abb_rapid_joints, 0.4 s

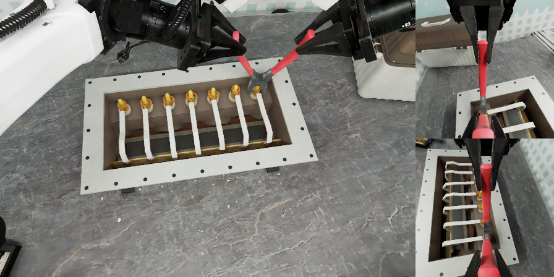R joints 2 110 105 -68 -50 -80, 404 -160 243, 16 78 -61, 99 -8 15, 15. L joints -27 122 109 -31 58 50, 415 -54 238, -2 -92 -39, -98 9 -16, 15. Camera 102 23 565, 42 -5 -91, -9 -100 1
T_ROB_R: MoveAbsJ [1.9,109.5,104.6,-68.1,-50.5,-80.1], vmax, fine, tool0;
T_ROB_R: g_MoveTo 14.9;
T_ROB_L: MoveAbsJ [-26.7,122.2,109.1,-30.9,58.1,50.1], vmax, fine, tool0;
T_ROB_L: g_MoveTo 15.1;

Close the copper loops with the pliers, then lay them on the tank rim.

T_ROB_R: MoveAbsJ [3.1,107.5,100.0,-63.1,-51.7,-79.0], vmax, fine, tool0;
T_ROB_R: g_MoveTo 0.0;
T_ROB_L: MoveAbsJ [-28.3,121.7,106.6,-27.6,57.4,50.2], vmax, fine, tool0;
T_ROB_L: g_MoveTo 0.0;
